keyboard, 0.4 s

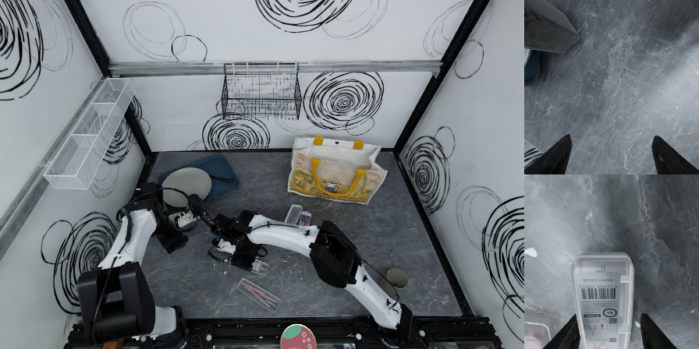R -53 872 349, -1 100 1, 35 0 94, 54. L -282 789 400, 8 97 24, 60 14 -78, 76. Camera 892, 0 77 64, 100 0 0

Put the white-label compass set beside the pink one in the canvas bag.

R> d1 f1 x25 L> a5 f19 s56 i2 e6 l4
